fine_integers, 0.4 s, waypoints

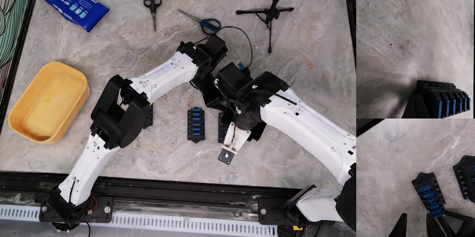R 206 -144 93, -3 0 -100, 48 88 -2, 24. L 297 -127 19, -40 -57 -72, -83 -12 55, 0. Camera -2 -5 845, 31 3 -95, 1 -100 -3
20628,-14404,9311,-7737,-30176,141,2418,29665,-12650,1868,19160,-13983,251,0

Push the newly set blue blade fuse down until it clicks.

21877,-18537,11883,-10033,-29319,450,5126,29400,-11405,-574,19922,-14129,-345,0
